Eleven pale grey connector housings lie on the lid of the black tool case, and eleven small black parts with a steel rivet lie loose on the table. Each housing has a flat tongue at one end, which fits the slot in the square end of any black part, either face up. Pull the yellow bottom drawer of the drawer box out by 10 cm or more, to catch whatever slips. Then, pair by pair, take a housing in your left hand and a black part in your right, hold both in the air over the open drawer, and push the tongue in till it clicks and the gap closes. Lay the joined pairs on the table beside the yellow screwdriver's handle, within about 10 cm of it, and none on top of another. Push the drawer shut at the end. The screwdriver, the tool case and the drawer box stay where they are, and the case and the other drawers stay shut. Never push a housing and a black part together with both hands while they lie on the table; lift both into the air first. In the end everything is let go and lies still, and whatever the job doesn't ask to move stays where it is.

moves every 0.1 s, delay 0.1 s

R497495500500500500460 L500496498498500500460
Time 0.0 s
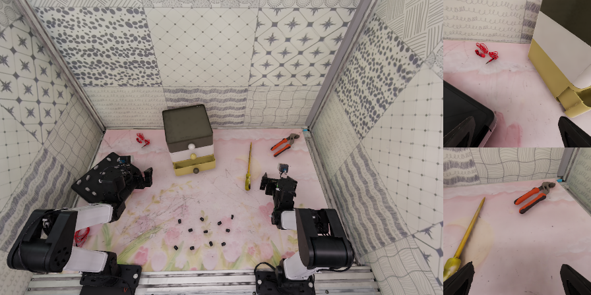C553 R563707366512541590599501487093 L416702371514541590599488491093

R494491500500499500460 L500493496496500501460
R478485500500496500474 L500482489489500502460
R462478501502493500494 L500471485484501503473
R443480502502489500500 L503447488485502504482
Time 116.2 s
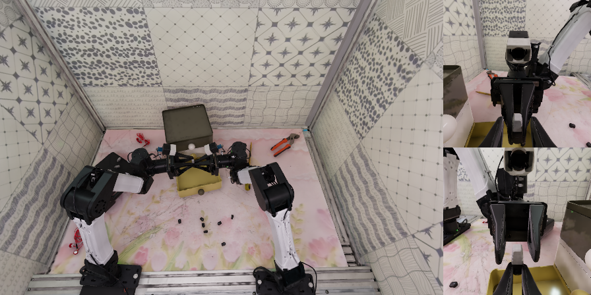C553 R473686367401497484484501599011 L474680367599496516516497401031

R521506502492509498490 L460492493494487501500
R529509505482517496490 L444502492481478503500
R534511510474525494490 L437512492469471504500
R537519510461531489490 L432528488454464505500
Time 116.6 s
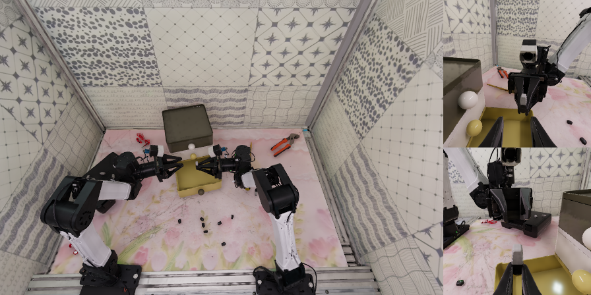C553 R478688365400498494494511599011 L461678364595499531531490406031

R537528508452535485490 L430541485444460506500
R538535503448536482490 L430544482443459505500
R539541498446535479490 L430545478444459505500
R541546491447533476490 L430545475445459504500
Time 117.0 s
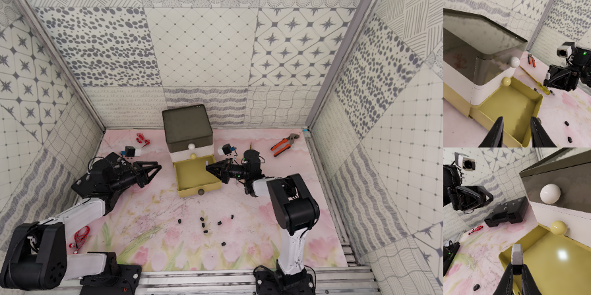C553 R488690365404515524528545585011 L439679360575522563565459436031

R543548485447532474490 L430542474447460504500
R545547480449531472490 L430532476450460504500
R545544477451529471490 L431526476453461505500
R543537480456527469490 L433525474454463505500
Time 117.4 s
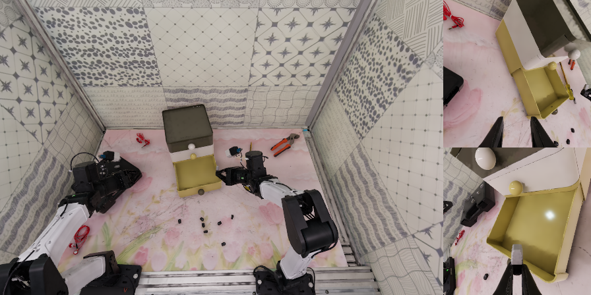C553 R499698362422550537562563546011 L417686356544555571583444492031

R541530481460524468490 L433527472453464505500
R536528481464521467490 L433530471453466504500
R532529482466518467490 L434529470453467504500
R528537484468515468490 L437528474456470504500
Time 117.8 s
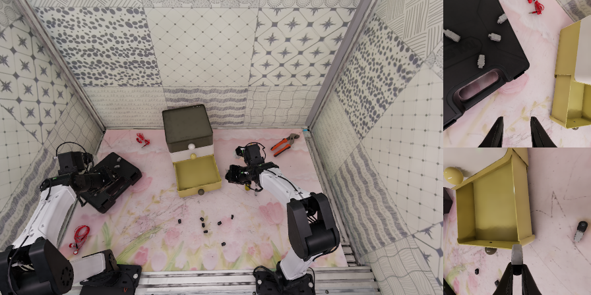C553 R509701361449580532586550511011 L395691352517583553579456544031

R527543485470513469490 L440526479459473504500
R525545483473510471490 L450527480463479504500
R524543483477508474490 L459527478466483503500
R521541484481507477490 L475524478473489502500
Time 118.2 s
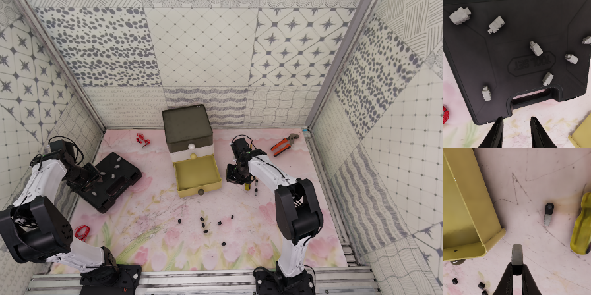C553 R514710360477596516597525492011 L376698350504598521564481574031

R518538485483505480490 L486519481479493501500
R514534488487504485490 L495511485487496501500
R510530491490503488490 L498505489491497500500
R508526492492503492490 L499503492494498500500
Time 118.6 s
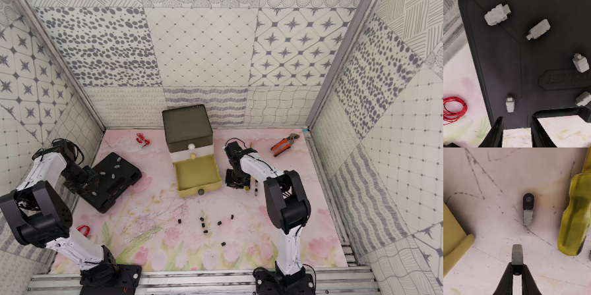C553 R518719358494600505599507487011 L371704347501600505559496580031

R506524493493503495490 L500503494495499499500
R504521494494502497490 L500503495496499499500
R503519494495502497490 L500503495496499499500
R503518493494502497490 L500503496496499499500
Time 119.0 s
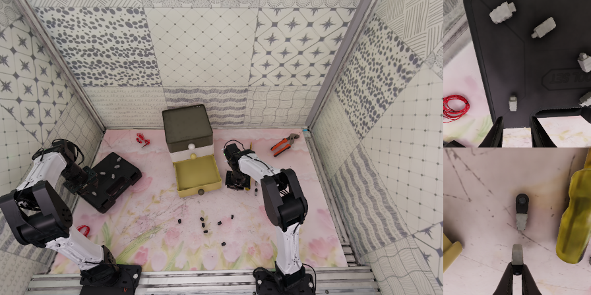C553 R519722358497600504599503487011 L371704346500600503559497581031

R504518491494502497490 L500502497497499499500
R504517490493502497490 L500501498
R504517490493502497490
R503516490493502498490
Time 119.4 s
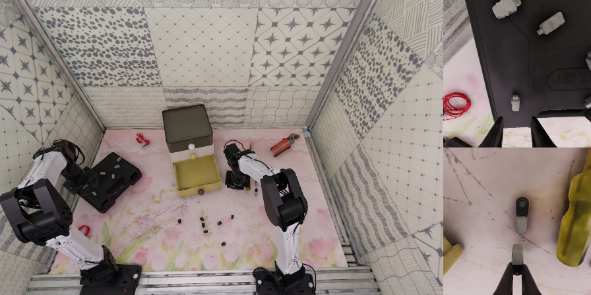C553 R519723358498600504599503486011 L371704345501600500558499581031

R503514491494501498490
R502508494496501499490
R501502496
R501501497
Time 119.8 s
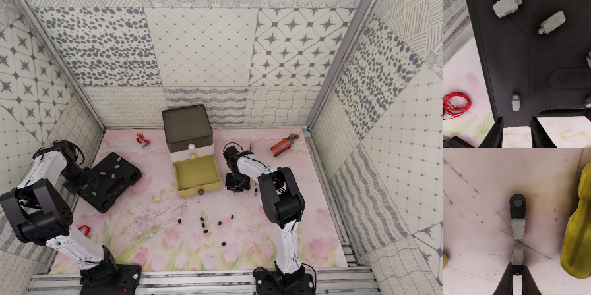C553 R520726357499600500599501485011 L371704345501600500558499581031

R500500498
R500500499
hold
hold
